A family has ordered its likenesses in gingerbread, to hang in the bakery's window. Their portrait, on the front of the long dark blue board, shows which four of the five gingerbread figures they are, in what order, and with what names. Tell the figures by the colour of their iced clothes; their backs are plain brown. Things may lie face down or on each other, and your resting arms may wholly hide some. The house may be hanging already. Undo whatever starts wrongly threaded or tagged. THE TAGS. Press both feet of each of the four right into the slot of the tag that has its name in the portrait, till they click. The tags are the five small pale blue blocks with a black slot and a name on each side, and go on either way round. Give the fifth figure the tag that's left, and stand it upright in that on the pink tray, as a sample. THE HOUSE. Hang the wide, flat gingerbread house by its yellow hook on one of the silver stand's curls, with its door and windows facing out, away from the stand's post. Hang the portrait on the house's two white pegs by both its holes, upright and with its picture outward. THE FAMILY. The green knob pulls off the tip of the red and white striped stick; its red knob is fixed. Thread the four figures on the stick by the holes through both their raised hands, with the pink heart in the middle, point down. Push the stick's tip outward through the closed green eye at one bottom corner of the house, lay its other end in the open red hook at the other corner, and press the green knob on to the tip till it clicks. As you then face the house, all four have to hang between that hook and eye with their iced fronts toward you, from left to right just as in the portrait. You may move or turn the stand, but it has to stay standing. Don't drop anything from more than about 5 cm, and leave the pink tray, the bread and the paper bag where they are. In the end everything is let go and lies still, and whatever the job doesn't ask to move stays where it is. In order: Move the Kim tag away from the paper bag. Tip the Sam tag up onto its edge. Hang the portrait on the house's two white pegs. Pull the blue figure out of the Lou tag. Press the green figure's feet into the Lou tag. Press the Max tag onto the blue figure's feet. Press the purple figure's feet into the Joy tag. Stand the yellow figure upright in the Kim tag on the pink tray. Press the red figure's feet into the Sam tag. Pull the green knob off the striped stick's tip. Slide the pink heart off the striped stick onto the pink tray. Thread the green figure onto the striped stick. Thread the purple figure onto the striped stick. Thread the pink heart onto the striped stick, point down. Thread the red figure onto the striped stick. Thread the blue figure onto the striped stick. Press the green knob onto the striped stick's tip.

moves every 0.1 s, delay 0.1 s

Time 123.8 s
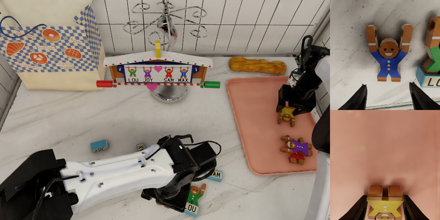C556 R608676369498600501597502476054 L503670293491599494595507468062

R500498501 L508485514506500492500
R500498501 L509485513506500493500
R500498500 L510485514506499492500
R500498500 L511484514507499492500
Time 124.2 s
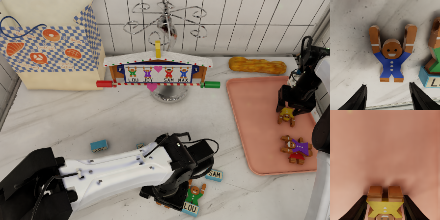C556 R608677369498600502597502476054 L502670293491599493594506467062

R500498500 L511484514507499492500
R500498500 L510486513506499493500
R500498500 L509491512505499495500
R500498500 L507496509504500497500
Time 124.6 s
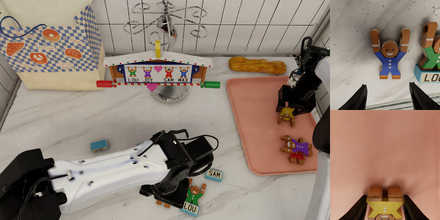C556 R608677369499600502597502476054 L503666295496600496595502468062

R500498500 L506498507503500498500
L504499504
R500498500 L502499502
hold
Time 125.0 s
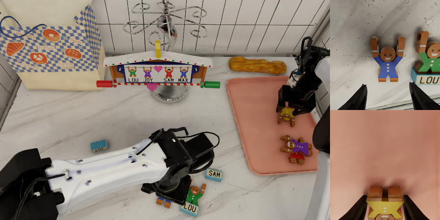C556 R608677369499600502597502476054 L504666296498600498595501468062

hold
R500498500
R500498500500500500460
R500499500500500500460
